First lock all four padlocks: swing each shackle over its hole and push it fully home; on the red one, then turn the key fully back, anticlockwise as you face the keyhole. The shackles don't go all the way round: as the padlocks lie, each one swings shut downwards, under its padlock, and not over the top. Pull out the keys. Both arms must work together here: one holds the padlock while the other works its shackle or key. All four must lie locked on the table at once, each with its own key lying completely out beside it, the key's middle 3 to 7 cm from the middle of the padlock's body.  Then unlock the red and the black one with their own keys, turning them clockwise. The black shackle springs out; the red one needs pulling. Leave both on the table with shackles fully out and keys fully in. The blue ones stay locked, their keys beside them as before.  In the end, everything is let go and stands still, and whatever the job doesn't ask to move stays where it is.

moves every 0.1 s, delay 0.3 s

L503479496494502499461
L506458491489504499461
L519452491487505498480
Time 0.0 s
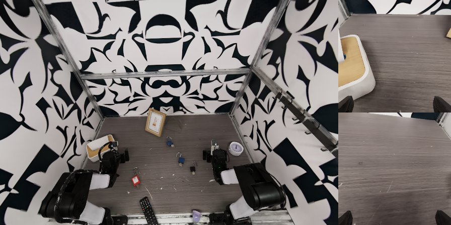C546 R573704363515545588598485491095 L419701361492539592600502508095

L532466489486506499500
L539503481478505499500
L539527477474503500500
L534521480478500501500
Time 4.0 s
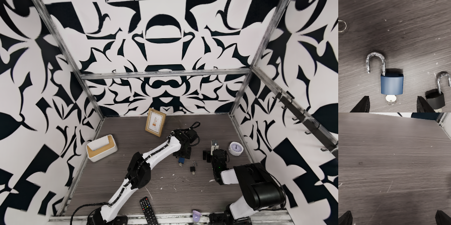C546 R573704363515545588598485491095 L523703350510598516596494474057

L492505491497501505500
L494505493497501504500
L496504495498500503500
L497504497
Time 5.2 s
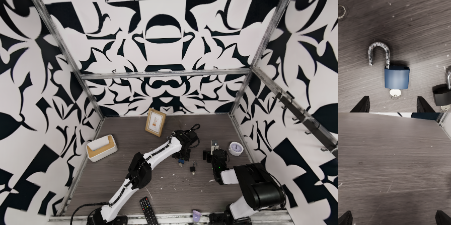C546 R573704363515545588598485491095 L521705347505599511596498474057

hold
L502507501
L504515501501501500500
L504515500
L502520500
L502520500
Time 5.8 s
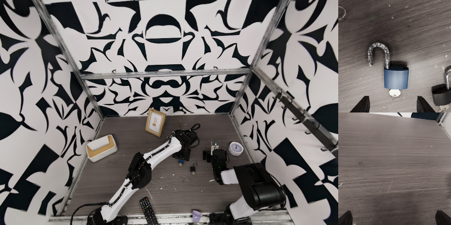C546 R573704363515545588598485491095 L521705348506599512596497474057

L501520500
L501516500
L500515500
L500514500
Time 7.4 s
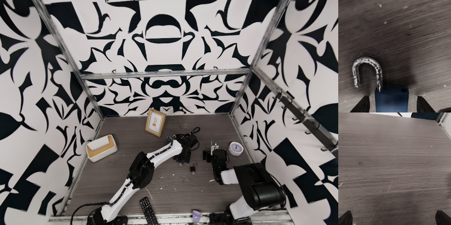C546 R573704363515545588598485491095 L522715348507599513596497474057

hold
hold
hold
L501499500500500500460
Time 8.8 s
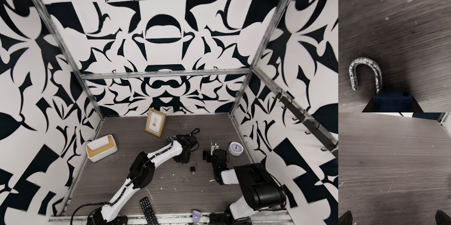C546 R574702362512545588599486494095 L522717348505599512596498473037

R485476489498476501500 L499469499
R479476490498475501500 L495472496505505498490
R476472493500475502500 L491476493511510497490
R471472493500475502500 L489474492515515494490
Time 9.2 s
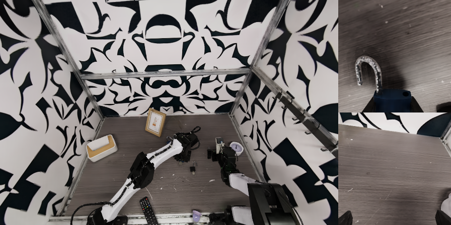C546 R574691360497541591599487509095 L523710349506599513596497473037

R469474492500476502500 L499456501522517487490
R467475491501476502500 L509445511526518480490
R466477491501477503500 L510445515527518478490
R466477491501477503500 L509451514526518479490
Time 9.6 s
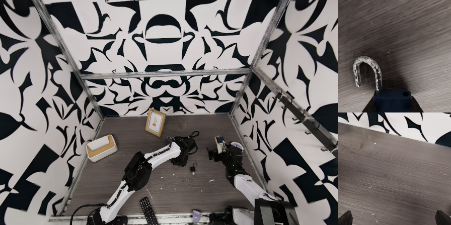C546 R569684359479541589596489527095 L515714342501599513593503464037

R465475491502477503500 L508455513525519480490
R465473491502477503500 L508456513525519479490
R464473490503476503500 L507453513525519478490
R464473489502476503500 L509450513524519476490
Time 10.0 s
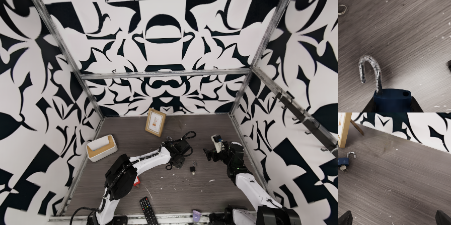C546 R560678358459540582588492547095 L512705339520593530584499446037

R465474488502476503500 L510446514523519474490
R465475488501476503500 L509446515522519472490
R465478488500477504500 L509446513522520472490
R465480487499477504500 L509445511521521471490
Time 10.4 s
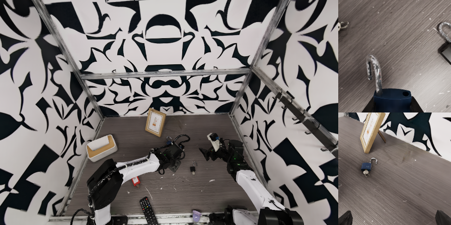C546 R552672356444537574578493562095 L508701337534586537574499432037

R466481486499477504500 L510443510521521471490
R467479486499477504500 L510441509521522469490
R467479486499477504500 L510439507521522469490
R467479485498477504500 L509438505521522468490
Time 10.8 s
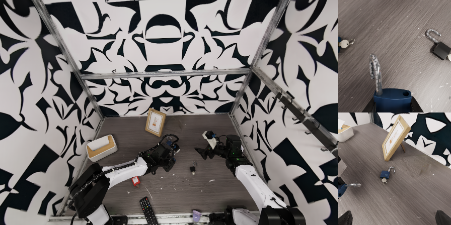C546 R542666355429535562564494577095 L504697337553575539562496422037

R467480484498477504500 L508437502520523468490
R467481484497477504500 L507436500520524467490
R467482483497477504500 L506435498520524467490
R467485484497477504500 L504434496520524467490
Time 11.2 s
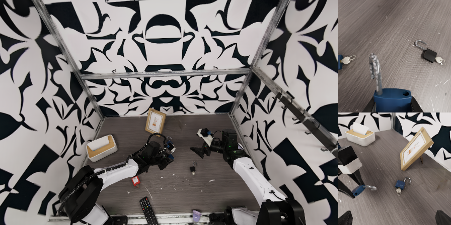C546 R533660354417533546547495588095 L501692338572560535548492413037

R469487484497478504500 L503436494519524468490
R477491486496483503500 L504444492517520474490
R480493487496485503500 L503451491515519477490
R482494487496486503500 L501460489512517480490
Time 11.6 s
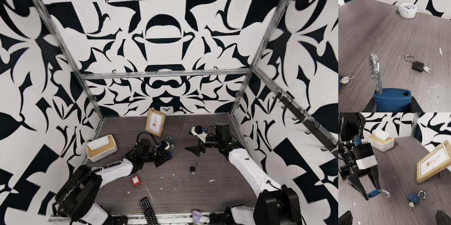C546 R522655352409531528528496596095 L498685340588539526533489406037

R482494489497486503500 L498465490510515481490
R484494489497488503500 L496467491510513483490
R490494490497491503500 L498470491509511486490
R491494490497492503500 L497469491509511486490
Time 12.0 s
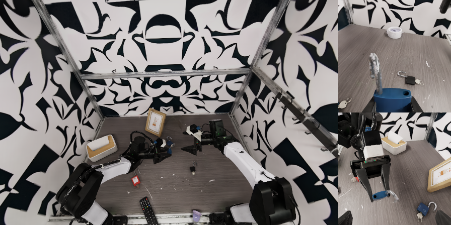C546 R516654351406530516516497599095 L498677340596522516519491402037

R491494491497492503500 L496470491509511486490
R489495491497491503500 L494471491509512485490
R488495491496491503500 L493471491508512485490
R490495491496491503500 L493472490508511486490
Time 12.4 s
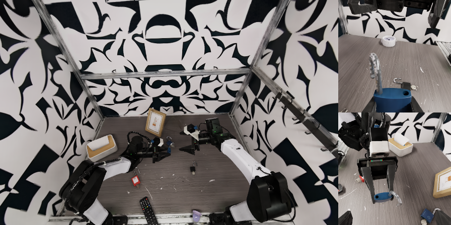C546 R513654351405530510509497600095 L497674340599512510511491401037

R493495491496493503500 L494474489509509489490
R496495491497495503500 L495476489509507492490
R498495491497496503500 L495479490509505494490
R498495491497496503500 L495482491508504495490
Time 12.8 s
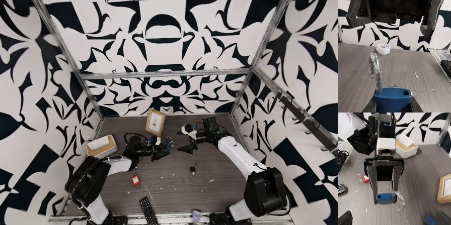C546 R510654350405530504504498600095 L496672340600502504504490401037

R498495491497496503500 L495483492507503495490
R498496493497497502500 L495484493507503496490
R499496495498498502500 L496485494507503496490
R499497498 L497486496507502497490
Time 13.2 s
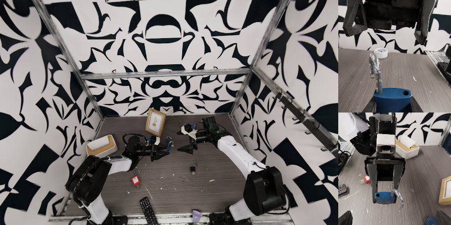C546 R509653350404529502502498600095 L496670339600499501501491400037

R500498500 L499488497505501497490
L499491498503500498490
L500493499
L500497500
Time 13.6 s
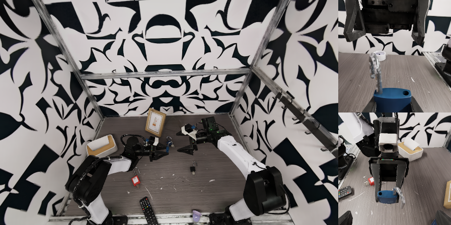C546 R509653348404527499499501600095 L494669338600497498498495400037

hold
L500502501
L500502501
L500502501
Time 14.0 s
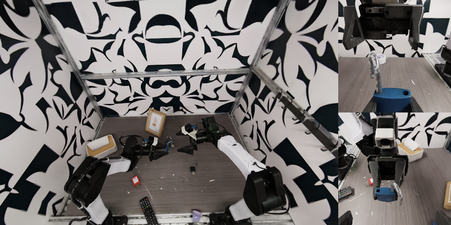C546 R509652348404527499499500600095 L494667337600495497497498400037

L500502501
L500502501
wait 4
R495502499499500499500
R490503499499501499500
R485504498499502498500
R482505499499503498500
R488507500499504497500
R490506502499504497500
R492504503500504498500
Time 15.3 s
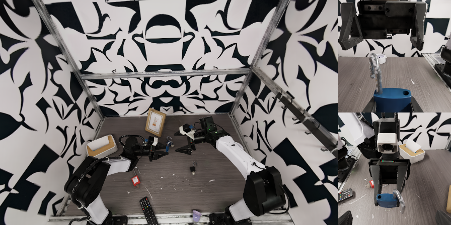C546 R505652347404526498498501600095 L494667337600495498497497400037

R491504502500503498500
R492504502500503498500
R493505502500503498500
R493505503500503498500
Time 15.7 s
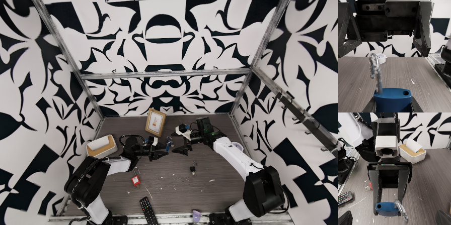C546 R501652347404527498499502600095 L494667337600495498497497400037

R492505503501503499500
R493506504501503499500
R496506504501503498500
R499508504500503498500
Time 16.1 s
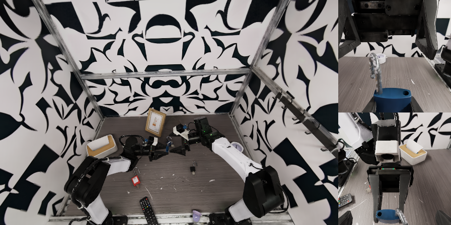C546 R499651347404527498499503600095 L494667337600495498498497400037

R500509503499503498500
R500508503500502498500
R500508503
R500508502
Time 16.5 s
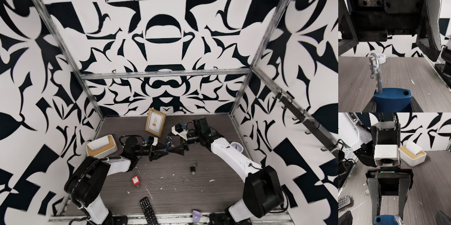C546 R497651347404527499499502600095 L494667337600495498498497400037

R500506501
R500504500
hold
hold
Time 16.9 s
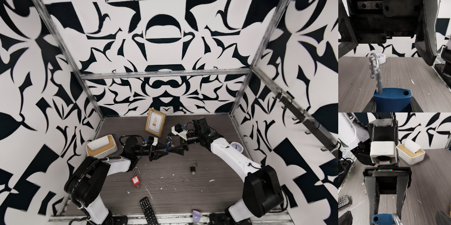C546 R497652348404528500501502600095 L494667337600495498498497400037

hold
hold
R500500499500500500468
R500500499500500500468
R501500499500500500460
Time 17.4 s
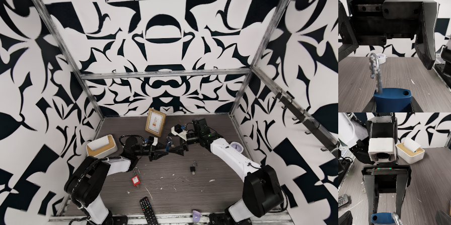C546 R497653348404529501501502600095 L494667337600495498498497400037

R501499499500500500468
R501499499500500500478
R502499499500500500494
R503499499
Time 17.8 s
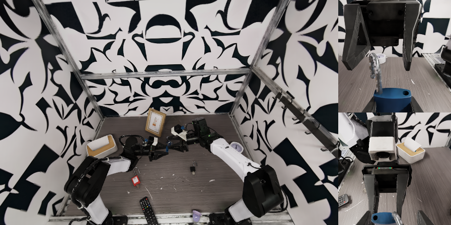C546 R497653348404529501501502600045 L494667337600495498498497400037

R503499499
R503499499
R503500498
R503499498499500500495
R503499498499500500495
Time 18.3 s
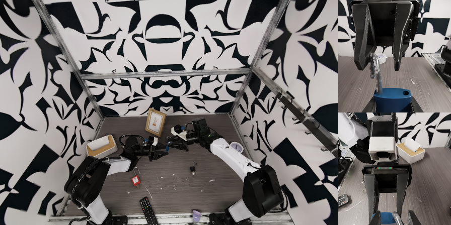C546 R497653348404529501501502600031 L494667337600495498498497400037

R503499498499500501486
R503499498499500501488
R502498498499500501479
R502495499501500501485
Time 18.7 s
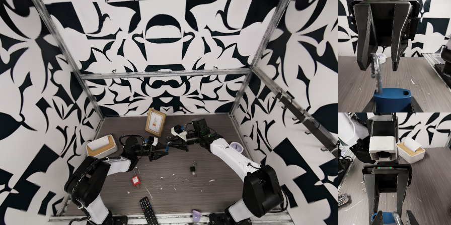C546 R497654348404529501501502600022 L494667337600496497497497400037

R501494499
R501494499
R501494499
R501494499
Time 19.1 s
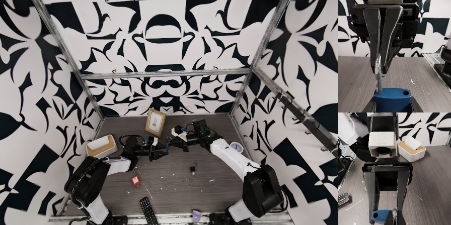C546 R498655347404530500501503600005 L494667337600496497497497400037

R501495499
R501495499
R501495499
R500496499
R500496499
R500497499
R500497499
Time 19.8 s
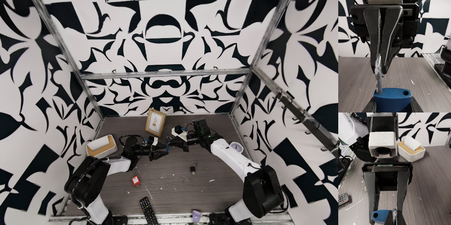C546 R498654347404530501502502600005 L494666337600495497497498400037

R500497499
R500497499
R500497499
R500497499
R500497499
R500498499
R500498499
R500498499
R500498500 L500502500
R500498500 L500502500
R500498500 L500502500
L500502500
R499500501492503500496 L500501499493496501490
R499502501485506500496 L501500497486492501490
R499503502478509499496 L501500496480489501490
R499504502475512498496 L501501496477488502490
R498505503474513496496 L501501497476488502490
R498507504473514495496 L501501498475487503490
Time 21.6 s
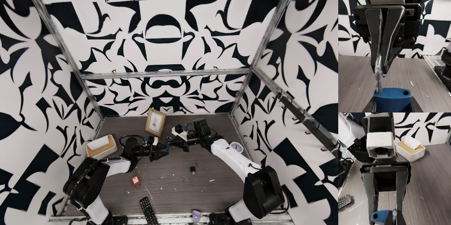C546 R498655347404530502505512599005 L495666336600496503502489401037

R498508503472514494496 L500502498474487504490
R497509504472514492496 L500503498474486505490
R497509504472514490496 L500503499474486506490
R496510504472514489496 L499504500474485506490
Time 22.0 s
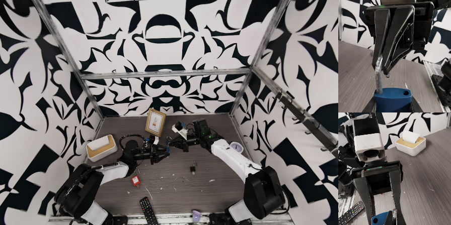C546 R499656348405531503514532594005 L496665335599499512511471405037

R496514503471513488496 L499507500473486507490
R496517504470513487496 L499509500472486509490
R496519504470512487496 L499511501471486510490
R496520503469511486496 L499513501470486511490
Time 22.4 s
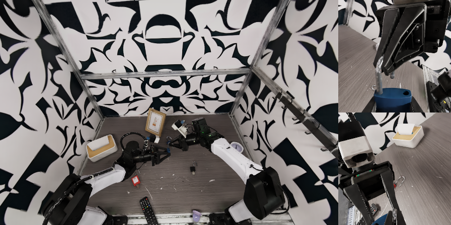C546 R499656347407537505525552582005 L497662333597507522522452415037

R496522501469510485496 L498514499470487512490
R496522499469509484496 L498514497470488513490
R496523497469508484496 L497515495470489514490
R496523494469507484496 L497515493470489514490
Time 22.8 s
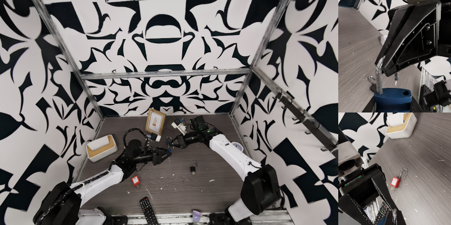C546 R500658349412548504540569561005 L499661334594521529535435433037

R495524491469506483496 L497516491470490515490
R495524489469505483496 L497516489469491515490
R496524488469504482496 L497516489469492515490
R497526487469503482496 L498517488469493515490
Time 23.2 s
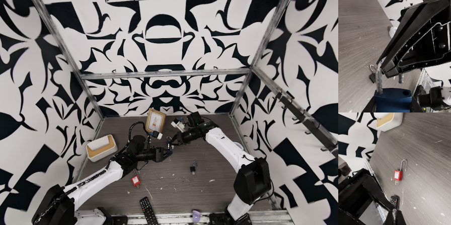C546 R500661349417555498550576542005 L499660334589535530546427450037

R497523486476501485496 L498517489475494512490
R497520486483499488496 L498516489482496508490
R497517486488498491496 L497514490487496505490
R497514489492498492496 L498512492490497504490
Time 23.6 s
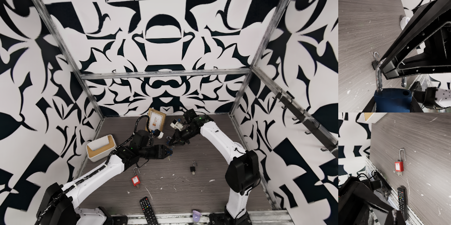C546 R499664349423563486560578518005 L500661335581553524558424471037

R497513490493498493496 L498511493491497504490
R497512490493498494496 L498511494492497504490
R498511492495498495496 L498510495493498504490
R499508494497498496496 L499508497495498503490
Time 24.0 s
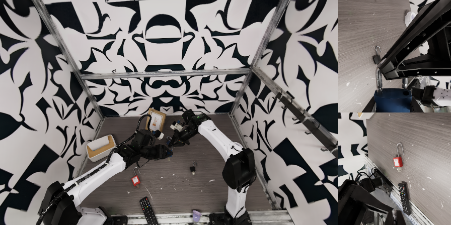C546 R499665348425564483563576513005 L500661333580555522559423476037

R500504496499498498496 L500505499497499502490
R500501497 L500502501
hold
hold
